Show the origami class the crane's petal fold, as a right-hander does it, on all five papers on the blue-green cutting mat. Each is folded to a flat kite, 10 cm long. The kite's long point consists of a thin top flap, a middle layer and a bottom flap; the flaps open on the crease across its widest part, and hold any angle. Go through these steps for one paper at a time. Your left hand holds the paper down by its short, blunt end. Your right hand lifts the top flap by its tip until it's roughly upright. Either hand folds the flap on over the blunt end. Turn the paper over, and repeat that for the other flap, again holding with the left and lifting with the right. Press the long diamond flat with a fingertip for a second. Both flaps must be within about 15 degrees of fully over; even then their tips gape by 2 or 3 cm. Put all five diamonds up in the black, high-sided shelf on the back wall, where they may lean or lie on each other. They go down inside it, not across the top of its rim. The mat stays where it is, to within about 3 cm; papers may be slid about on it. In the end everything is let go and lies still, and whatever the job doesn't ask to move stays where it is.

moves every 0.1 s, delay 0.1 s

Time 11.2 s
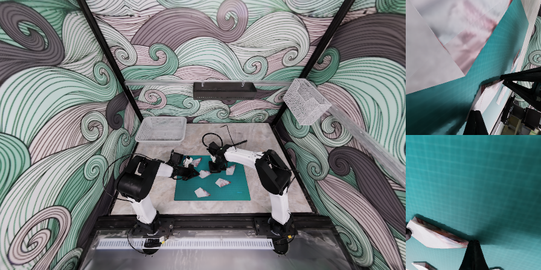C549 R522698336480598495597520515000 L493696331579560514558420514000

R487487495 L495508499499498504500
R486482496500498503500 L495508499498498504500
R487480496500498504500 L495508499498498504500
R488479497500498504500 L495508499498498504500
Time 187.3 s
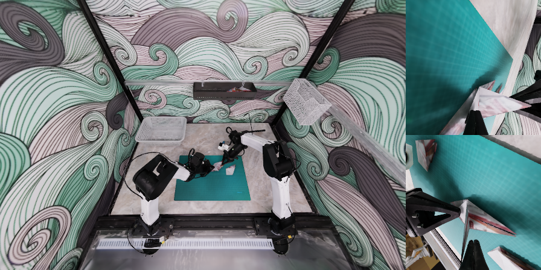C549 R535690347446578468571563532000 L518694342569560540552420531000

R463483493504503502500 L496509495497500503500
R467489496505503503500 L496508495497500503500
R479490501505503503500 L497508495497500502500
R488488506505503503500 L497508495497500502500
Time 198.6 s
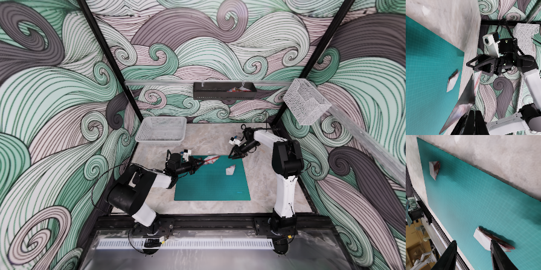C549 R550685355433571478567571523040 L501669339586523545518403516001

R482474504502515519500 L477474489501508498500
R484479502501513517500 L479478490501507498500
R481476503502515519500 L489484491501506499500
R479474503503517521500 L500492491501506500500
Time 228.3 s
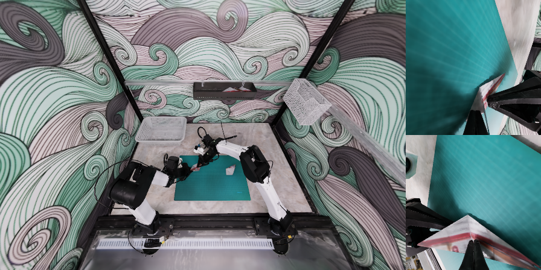C549 R496698346442576471561564547000 L484696338561563548548422540000

R503509504 L497469498
R503509504 L495461499504500498500
R502508503 L495455500507501496500
R502507502 L498461505509501495500
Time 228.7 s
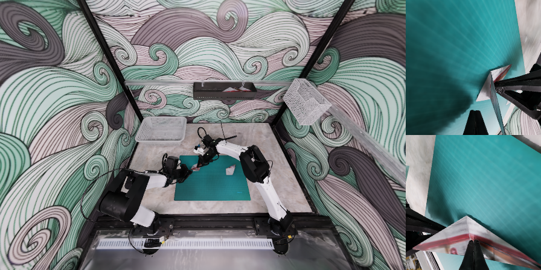C549 R496699346442576471560564548000 L482693333558569543551428547000

R502506502 L499464507509501495540
R502506502 L502465508509502495540
R502506502 L504461511510502494529
R502506502 L504459514511502494507
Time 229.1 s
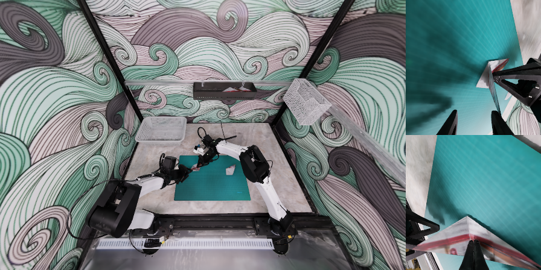C549 R495699346441576471559564549000 L480690329557571541552430550040

R502506502 L505459516512502494500
R502506502 L506457518513503493500
R502506502 L507455520514503493500
R502506502 L507455521515502493500
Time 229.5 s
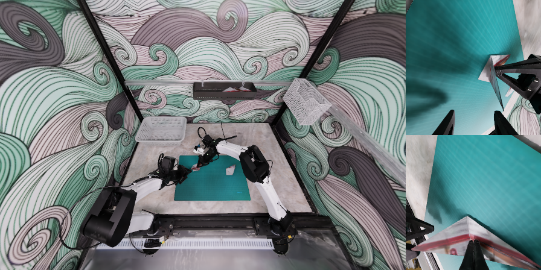C549 R495699346441575471559565548000 L479688327556573540552432551045

R502506502 L508457521515502493500
R502506502 L508460522515502493500
R502506502 L508462523514502493500
R502506502 L509462524515502493500
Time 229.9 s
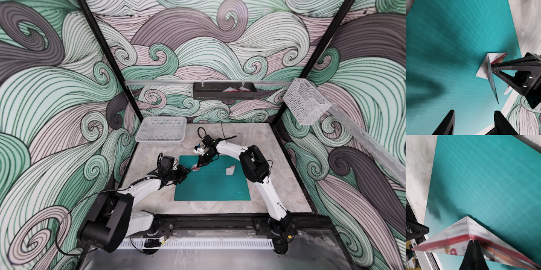C549 R495699346441575471559565548000 L478687327556573539552432551045

R502506502 L509462524515502492500
R502506502 L509462524515502492500
R502506502 L508466522514502493500
R502506502 L507475517512502495500
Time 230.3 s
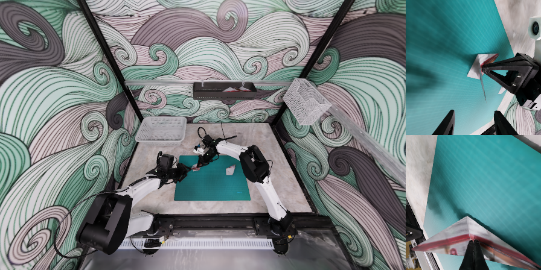C549 R495699346441575471559565548000 L479682329558569542550428548045

R502506502 L504486510507501497500
R502506502 L502494504504501499500
R502506502 L501497502
R502506502
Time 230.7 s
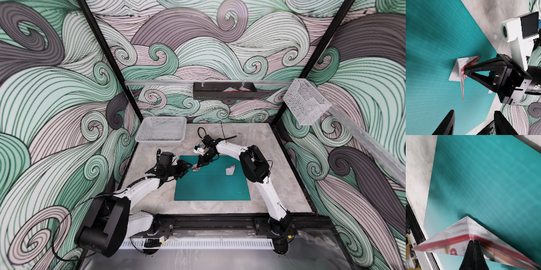C549 R495699346441575471559565548000 L480678332561564547549423541045

R502506502
R502506502
R502506502
R502506502 L503509502
R502506502 L507517505
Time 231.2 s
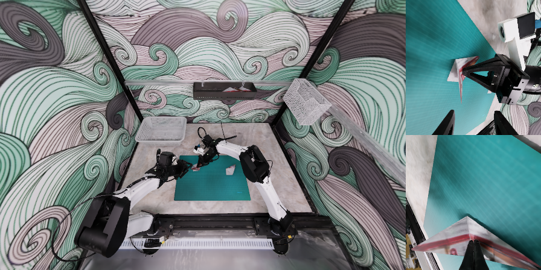C549 R495699346441575471559565548000 L481678333561563547549423540045

R502506502 L509526506
R502506502 L510534505497499501500
R502506502 L504530499499498498500
R502506502 L498524494501497496500
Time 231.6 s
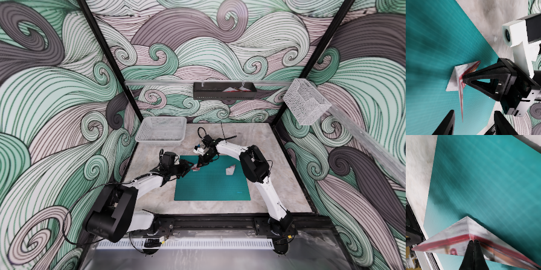C549 R495699346441575471559565548000 L483683336562563547549422539045

R502506502 L495520493502496494495
R502506502 L497519494503497493495
R502506502 L497519496502498494490
R502506502 L497518496502498494490
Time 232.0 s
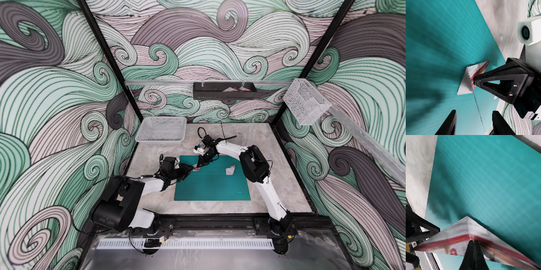C549 R495699346441575471559565548000 L482689334564559550545419537039

R502506502 L498516496502499495490
R502506502 L498517495501499495490
R503502503 L500507497504500491490
R504498504 L501497499507500486490
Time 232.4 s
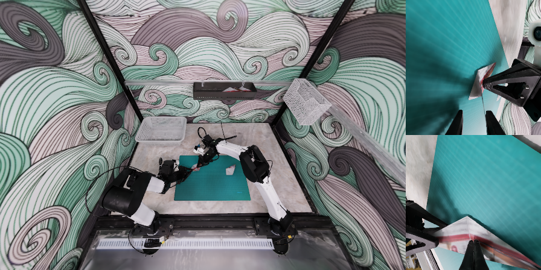C549 R495699346441575471559565548000 L482694333566554553541416535024

R505494505 L503487500510500482491
R506490506 L505481501512500480494
R506491506 L505482501510500484500
R505491506 L503484500507500489500
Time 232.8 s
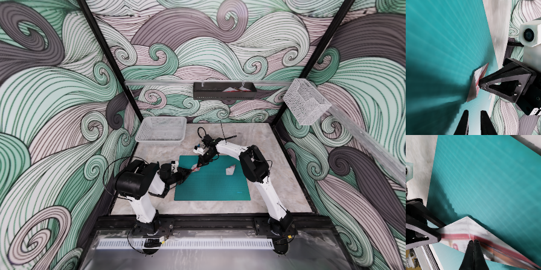C549 R496699347441576471559564549000 L482694334572540557529409528013

R504491504 L502487499505500493495
R502491503 L500495496501500496495
R502491502 L499502494498500498495
R502492501 L500501495499500498495
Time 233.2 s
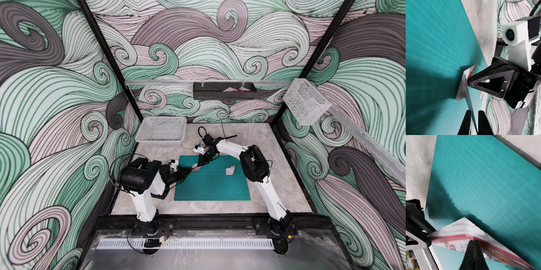C549 R496699348442576472559564549000 L483691335574532559523405523007

R501493501 L501499496500501498495
R501494500 L503494499502501498500
R501495501 L503491501504502498500
R501495501 L503492501504502499500
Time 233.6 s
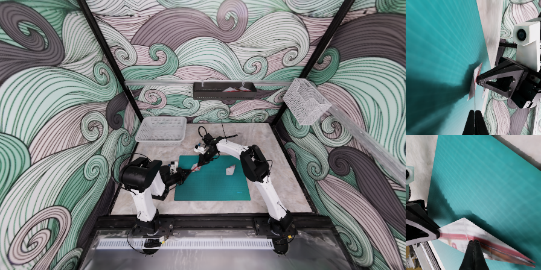C549 R497698348442576471560564548000 L482692334573535559522406527001

R501496501 L503492501504502499500
R509489510 L503489500504502499505
R518483519 L502487500503502499500
R522480524 L500487500
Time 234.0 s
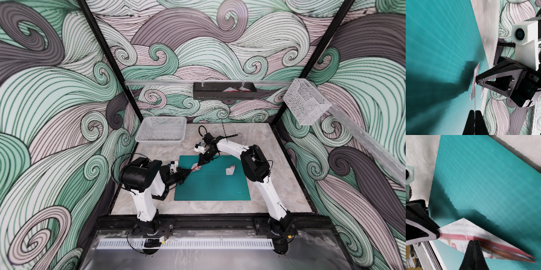C549 R497696349442576472560564549000 L482691334574532559521405524001

R528484528 L512485500502501502500
R530491526 L523487500502501504500
R529497521495498499500 L529490501501500506500
R534506507494499496500 L532499505500499507500
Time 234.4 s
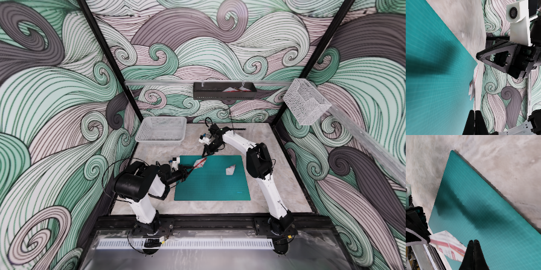C549 R505687361441577477561561551000 L488680335579522558520403510001

R538507493493501495500 L530514509497495509500
R540504484494502494500 L532524510495494511500
R527494487497502497500 L519529510493492511500
R525481493502502499500 L517530515495490511500
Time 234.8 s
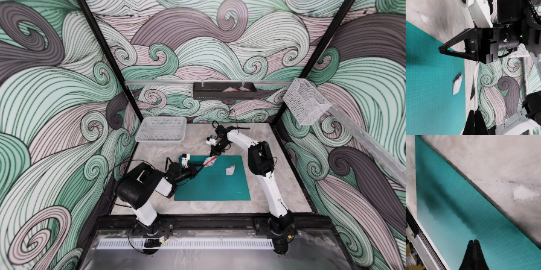C549 R519693361447580472568559544000 L503674334583517553520402499001

R526479495503503499500 L520530517497490512500
R534482492502504497500 L528531519499491513500
R525486494501503498500 L517526519500490512500
R527489494501503498500 L501526518498489511500
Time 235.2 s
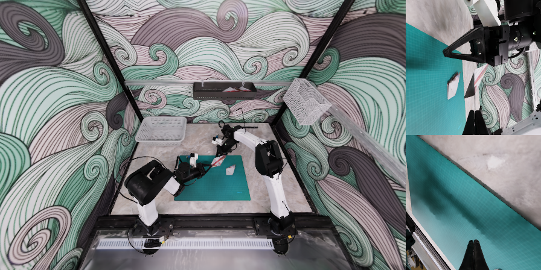C549 R529690359451584476573555541000 L515675335584516551522403494001

R529491492500503497500 L489528515495488511500
R533492489499503496500 L487529515494488510500
R528491491499503497500 L485528517494487510500
R525492490499502497500 L484528519494486510500
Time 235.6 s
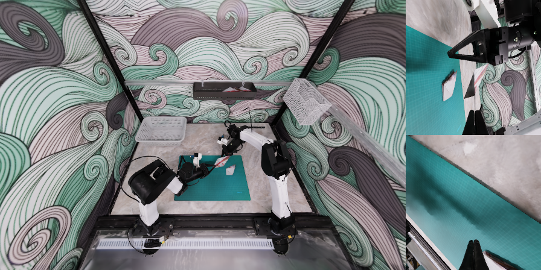C549 R538689359453586480577551539000 L518676334585516549523403492001

R521493488498501497500 L485525518495487509500
R518493488498501498500 L488521513495490508500
R515490493500502499500 L495519503495496507500
R513489495 L498514497495499505500
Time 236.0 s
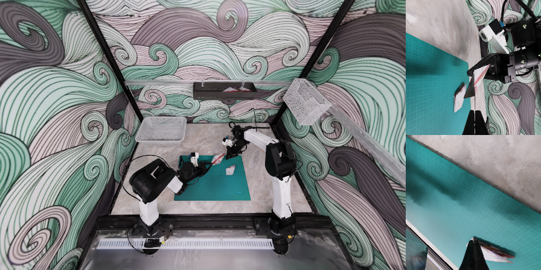C549 R545689357458588479581547536000 L514679340578521559529404496001

R510489495 L501509496497501503500
R508490495500501501500 L502504495
R507490495 L503501496
R506490495 L502499497
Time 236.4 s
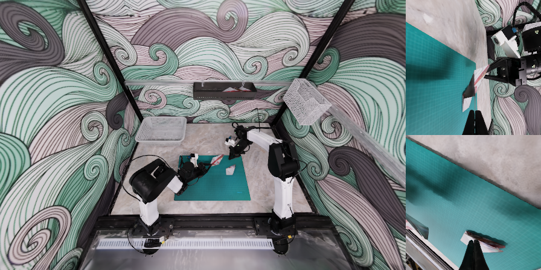C549 R550689356460589480582545535000 L513682340576526560533406500001

R506490495500501502500 L502498498
R503490495 L501499498519507512500
R500490496 L501499498538513525500
R498490496 L501499498554517536500
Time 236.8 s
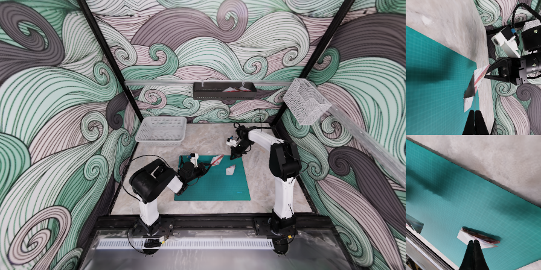C549 R552688356461590480583544534000 L513682340576526560538408492001

R497490496 L501499498562520541500
R497490496 L501499499566521544500
R497490496 L501499499568521545500
R497491497 L501499498569522546500
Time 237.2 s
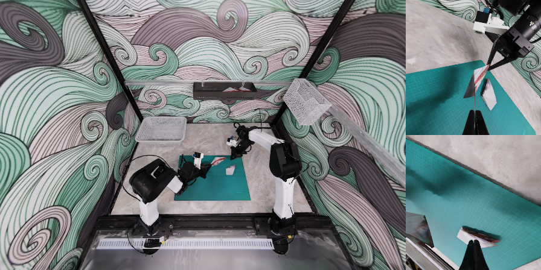C549 R552688356461590481583544534000 L511682341577524559561448441001

R497494497 L501498499569522546500
R497497498 L501498499570522546500
R498499498 L501498499570522546500
L501498498570522546500
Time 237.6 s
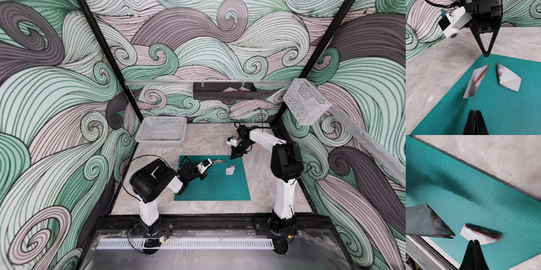C549 R552686355459589481582545535000 L511681343579523556552523418001

L501498498570522546500
L501498498569522546500
L501498499569522546500
L501498499550516533500
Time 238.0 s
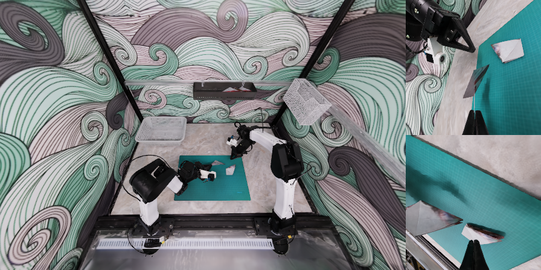C549 R551686355458589481582546534000 L511679344580525554508585448001

L501498499531510520500
L501498498515506509500
L501498499507503504500
L501498499503502501500
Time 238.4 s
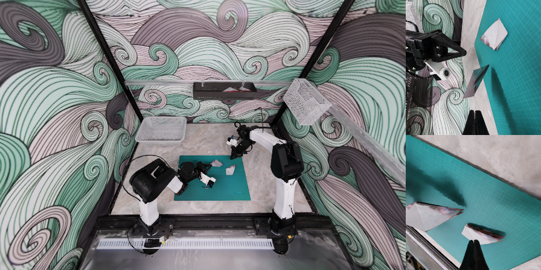C549 R551686355458589481582546534000 L512678343580527553483596478001

L501498498
L501498499
L501498499
L501498499
